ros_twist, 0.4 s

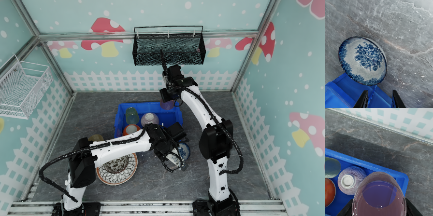R 500 -105 224, 55 22 -81, 37 -93 0, 63. L 223 -110 122, 19 -25 -95, -62 72 -31, 28. Camera -127 -69 884, 64 0 -77, -1 -100 0

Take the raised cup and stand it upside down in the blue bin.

right_twist: {linear: {x: 0.000, y: 0.001, z: -0.001}, angular: {x: 0.00, y: 0.00, z: 0.00}}
right_gripper: {position: 0.022}
left_twist: {linear: {x: 0.000, y: -0.001, z: -0.002}, angular: {x: 0.00, y: 0.01, z: 0.01}}
left_gripper: {position: 0.027}
